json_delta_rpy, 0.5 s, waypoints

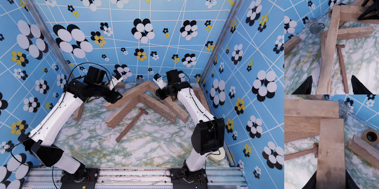R 432 -157 232, 52 38 -77, 62 -79 3, 35. L 349 93 325, 50 -45 -74, -69 -72 -2, 66. Camera -118 -59 882, 64 1 -77, 1 -100 -1

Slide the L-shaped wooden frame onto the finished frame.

{"right": {"position": {"x": 16.4, "y": 55.0, "z": -3.9}, "rotation": {"roll": -1.3, "pitch": 0.2, "yaw": 4.7}, "grip": 0.00}, "left": {"position": {"x": 49.1, "y": 6.8, "z": -19.7}, "rotation": {"roll": 0.5, "pitch": 2.3, "yaw": -2.1}}}
